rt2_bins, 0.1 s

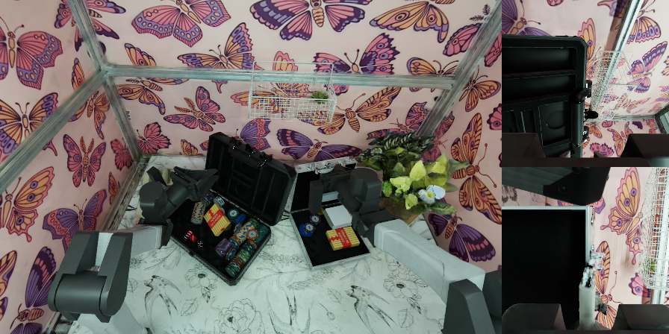R 488 -201 242, 92 28 -28, 26 8 96, 12. L 437 175 240, 83 -54 10, -7 7 100, 28. Camera -82 47 822, 69 3 -72, 5 -100 2

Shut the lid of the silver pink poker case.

0 128 128 128 128 128 128 255 139 121 133 136 137 126 129
